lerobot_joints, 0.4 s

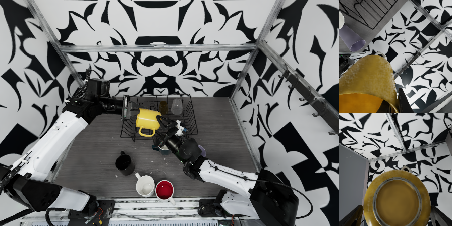R joints 50 75 34 54 6 105, 280 -3 310, 71 67 22, -4 35 -94, 94. L joints -19 89 93 -41 55 -100, 326 46 354, 17 -92 -35, 70 -14 70, 7. Camera -52 -56 802, 62 -1 -78, -1 -100 1
{"right_j1.pos": 49.9, "right_j2.pos": 75.1, "right_j3.pos": 33.9, "right_j4.pos": 53.5, "right_j5.pos": 6.0, "right_j6.pos": 104.5, "right_grip.pos": 99, "left_j1.pos": -19.3, "left_j2.pos": 88.8, "left_j3.pos": 93.0, "left_j4.pos": -41.0, "left_j5.pos": 55.1, "left_j6.pos": -99.5, "left_grip.pos": 8}

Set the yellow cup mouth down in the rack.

{"right_j1.pos": 47.8, "right_j2.pos": 78.1, "right_j3.pos": 36.7, "right_j4.pos": 53.3, "right_j5.pos": 3.9, "right_j6.pos": 104.9, "right_grip.pos": 100, "left_j1.pos": -19.3, "left_j2.pos": 88.8, "left_j3.pos": 93.0, "left_j4.pos": -41.0, "left_j5.pos": 55.1, "left_j6.pos": -99.5, "left_grip.pos": 0}
